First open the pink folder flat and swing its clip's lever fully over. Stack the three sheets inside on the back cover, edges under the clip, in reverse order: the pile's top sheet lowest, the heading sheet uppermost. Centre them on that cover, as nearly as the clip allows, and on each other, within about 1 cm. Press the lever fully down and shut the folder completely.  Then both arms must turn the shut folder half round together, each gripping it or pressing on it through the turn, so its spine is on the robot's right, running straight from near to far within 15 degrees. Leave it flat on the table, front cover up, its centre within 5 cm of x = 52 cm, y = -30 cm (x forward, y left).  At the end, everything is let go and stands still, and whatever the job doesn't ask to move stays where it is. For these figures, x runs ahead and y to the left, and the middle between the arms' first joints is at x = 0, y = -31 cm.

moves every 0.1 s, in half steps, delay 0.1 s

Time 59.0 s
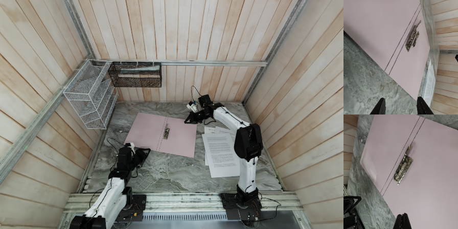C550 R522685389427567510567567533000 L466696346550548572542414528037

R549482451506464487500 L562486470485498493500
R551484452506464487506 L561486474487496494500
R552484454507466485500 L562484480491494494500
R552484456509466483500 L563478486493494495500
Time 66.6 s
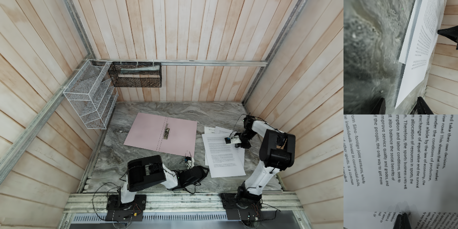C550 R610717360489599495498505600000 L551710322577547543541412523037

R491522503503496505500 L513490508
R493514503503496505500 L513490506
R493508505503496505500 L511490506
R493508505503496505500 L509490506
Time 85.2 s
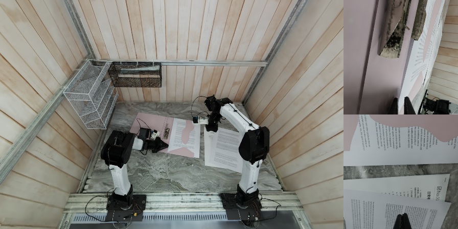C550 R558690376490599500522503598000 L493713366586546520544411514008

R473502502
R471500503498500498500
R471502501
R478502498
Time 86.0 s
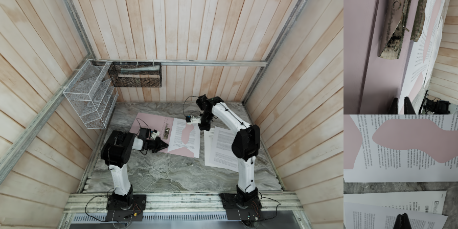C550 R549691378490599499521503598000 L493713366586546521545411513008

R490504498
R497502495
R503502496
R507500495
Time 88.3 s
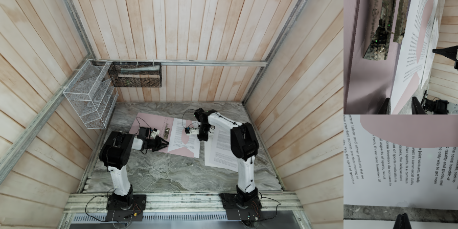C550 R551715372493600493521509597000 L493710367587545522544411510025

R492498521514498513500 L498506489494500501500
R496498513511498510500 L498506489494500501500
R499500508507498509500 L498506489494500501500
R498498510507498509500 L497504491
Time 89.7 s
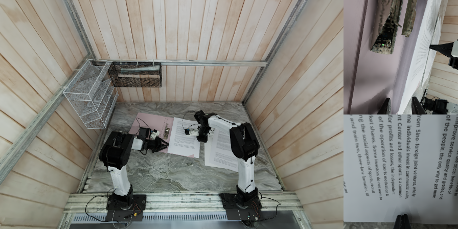C550 R550719374490599498520504598000 L493711366586546520544411513025

R501506504
R501506504
R501506504
R501506504
R501506504
R501506504
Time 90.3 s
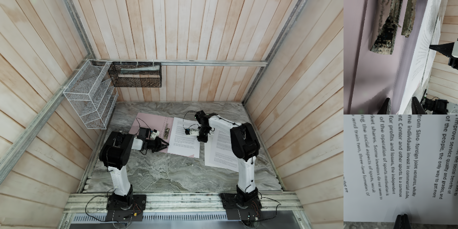C550 R550719374489599498519505598000 L493711366586546521544411513025

R501506504
R501506504 L506500501
R501506504 L512500502
R501506504 L518500503
R501506504 L515502505
R501506504 L515504507500498502494
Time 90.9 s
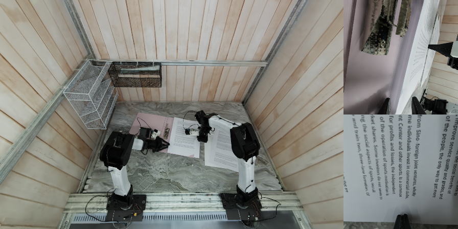C550 R550719374489599498519504598000 L495710366587545520544411513025

R501506504 L515508509500498502494
R501506504 L515510509
R501506504 L511510508
R501506504 L505510509
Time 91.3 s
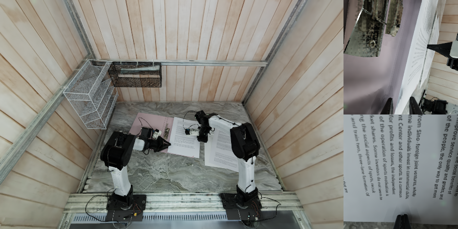C550 R550719374489599498519504598000 L497710366587545520543411512020

R501506504 L503510509
R501506504 L501510506
R501506504 L501508506
R501506504 L503500507
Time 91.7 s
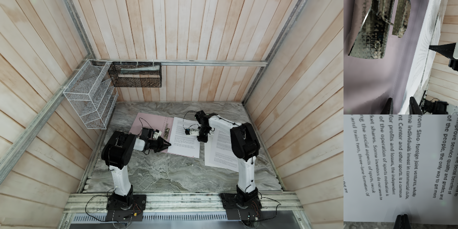C550 R550719374489599498519504598000 L497711366586546520544411514020

R501506504 L503498507
R501506504
R501506504
R501506504
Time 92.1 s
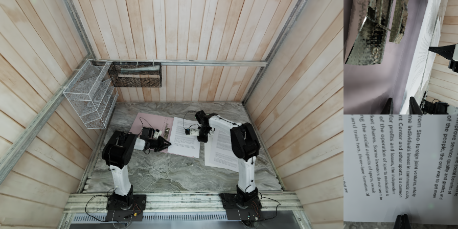C550 R550719374488599498519504598000 L497711367586546521544411513020

R501506504
R501506504
R501506504
R501506504502500500508 L498504498500500500495
R501506504 L496506497500500500495
R501506504 L496510497500500500495
R501506504 L494510497500500500495
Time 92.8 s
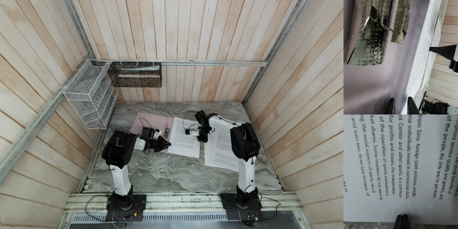C550 R550719374488599498519504598000 L497712367586546521544411513015

R501506504 L494508497500500500495
R501506504 L496504497502500500495
R501506504 L497502495502500500495
R501506504 L496502497502500500495
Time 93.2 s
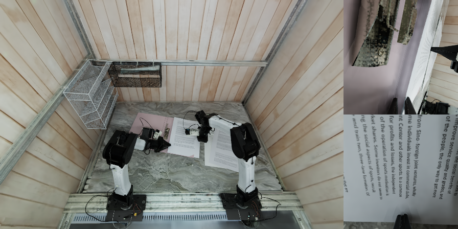C550 R550719374488599498519504598000 L497713367586546521544411513009

R502506502 L497504495500500500495
R500506502 L497506493496498499495
R498508500 L495510491492498501508
R498508500 L495512491489496502500
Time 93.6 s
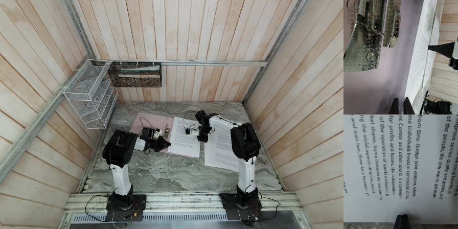C550 R550719374488599499519504598000 L498711367587544521544410508007

R498496500 L495512491489496502500
R498484500 L495512491489498502500
R496454501 L495512491491498503500
R494424501498502498500 L495510491491498503500
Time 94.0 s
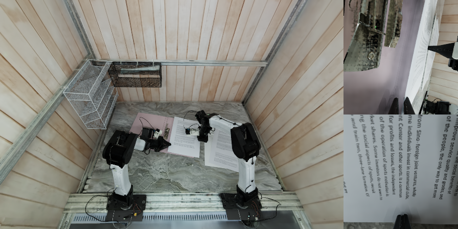C550 R550719374488599499519504598000 L498711367587544521543410509007

R493420503 L495510491493498503500
R492412501 L497508493
R495416493496504497500 L497506495
R491414492497504495500 L498504500
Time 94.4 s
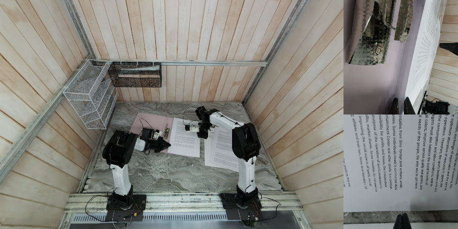C550 R549711377487599500519502598000 L497712366587545521543411512008

R491432490497504495500
R490444486495502495500
R492454485493502495500
R492456488495502495500
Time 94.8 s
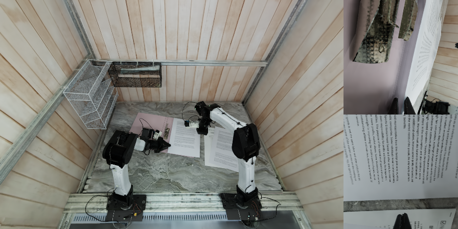C550 R547702379487599501520502598000 L497713366587546520544411513008

R491464490495502495500
R492474487493502493500
R492476488493502493500
R492476488495504493500
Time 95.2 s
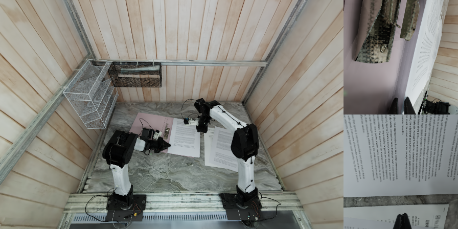C550 R546698379487599501520502598000 L497713366586546521544411513008

R493472491495504495500
R496474489495504495500
R498480489495502495500
R500488488495502495500
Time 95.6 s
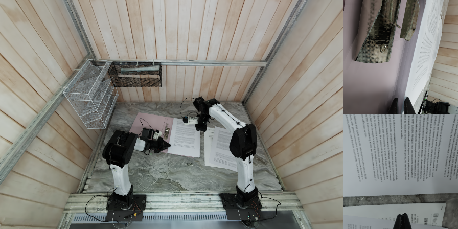C550 R545695380487599501521502598000 L497713366586546521544411513008

R500490486495502495500
R498490489
R498488489
R497490491
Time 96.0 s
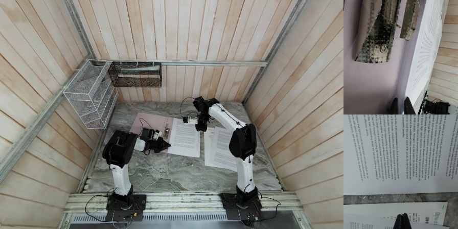C550 R545695379488599499521503598000 L497713366586546521544411513008

R501494492
R503498496
hold
hold
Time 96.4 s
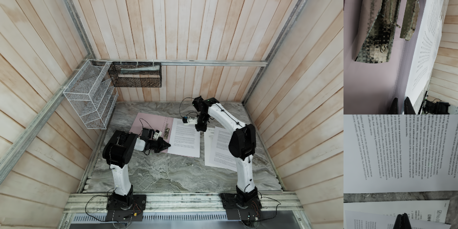C550 R544694378490599498522504598000 L497713366586546521544411513008

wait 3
L491498505
L483498507
L474498510
L468498511
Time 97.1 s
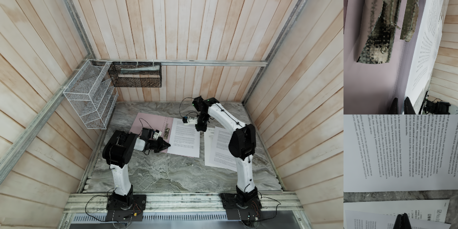C550 R545694378490599498522504598000 L496713366586546521545411512008

L468498511
L472498508
L477498506
L479498505
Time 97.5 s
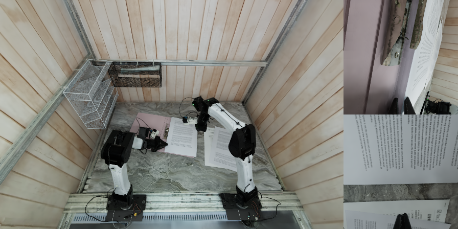C550 R545694378490599498522504598000 L492713368586547522545412512008

L481496505
L481496505
L485496504
L491498503
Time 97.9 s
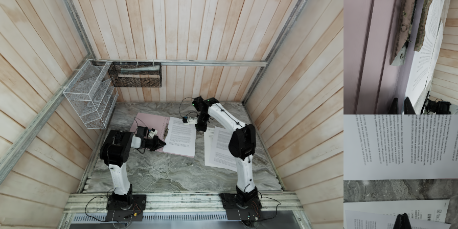C550 R545694378490599498522504598000 L489713369585547522546412512008

L496498501
hold
hold
hold
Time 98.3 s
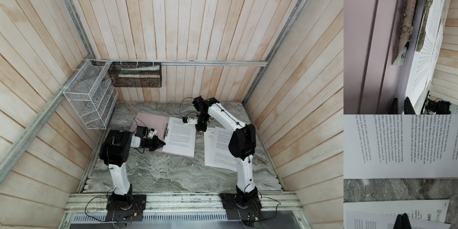C550 R545694378490599498522504598000 L488713369585547521546412512008

hold
hold
hold
hold
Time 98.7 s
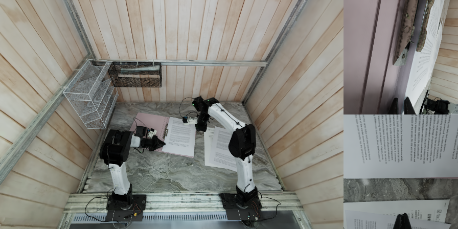C550 R545694378490599498522504598000 L488713369586546521545411513008

hold
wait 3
R530498493500502500490 L502498500500502498514
R559494486500504500500 L502498500502502498505
R556492483
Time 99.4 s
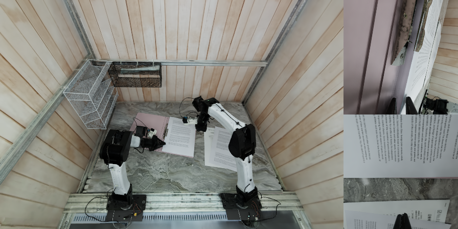C550 R545695377490599497522505597000 L488712369587545520543411513014

R569474485506504501500 L488502502
R573462486510502504500 L477496504
R560468482508500501500 L477496504
R568470483506502501500 L470486507
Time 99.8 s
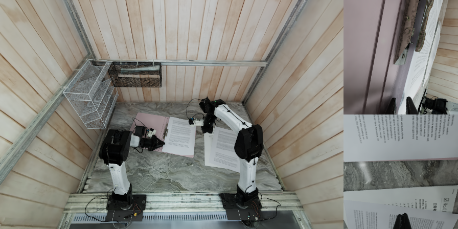C550 R556695375491599496526506596000 L486712370587545520543411514013

R572474482 L468476507
R560480480504500501500 L473476506
R562478480 L499452494506506499525
R558476481506500501500 L529426483509508497525
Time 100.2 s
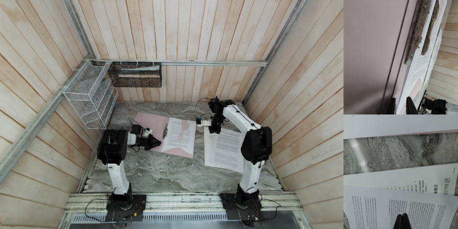C550 R566693373490599497529506596000 L481712371586547521544412517018

R561478478 L538414476508508499514
R566478479504502501500 L556416469508508499500
R569478477 L567424465507506497500
R563480476504500501500 L571434463505506497500
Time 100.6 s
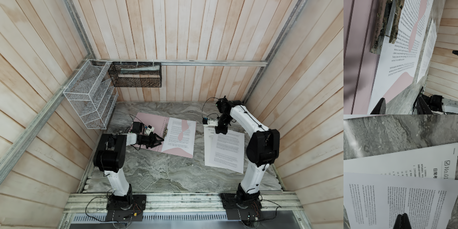C550 R575692372490600498531505595000 L486702368586548519545412514037

R563480472502500498500 L576440468505504495500
R564480470 L579440477509502493500
R564482470502500498500 L581442479511502494500
R566482467 L583444479512502492500
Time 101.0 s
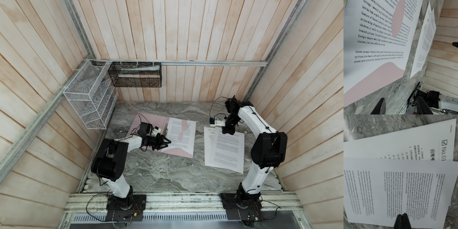C550 R585690370490600499534504594000 L498697361586549515547413516037

R567482465500500500500 L586446482513500492500
R564482466500500500500 L584448484513500492500
R543486471 L588450484514500490500
R519490473 L589450487514500488500
